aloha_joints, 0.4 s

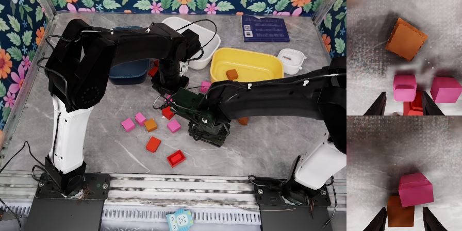R joints 62 97 55 -47 10 85, 159 -77 25, 15 -8 -99, -39 -92 1, 51. L joints -41 120 90 -58 0 -16, 299 42 38, 0 -1 -100, -44 -90 1, 51. Camera -133 20 693, 48 2 -88, 3 -100 0
[-0.712, 2.092, 1.563, -1.020, 0.004, -0.273, 0.53, 1.076, 1.699, 0.956, -0.813, 0.174, 1.480, 0.53]

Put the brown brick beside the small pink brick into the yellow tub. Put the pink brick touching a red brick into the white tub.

[-0.712, 2.135, 1.550, -0.982, 0.002, -0.274, 0.54, 1.069, 1.713, 0.944, -0.770, 0.170, 1.455, 0.54]
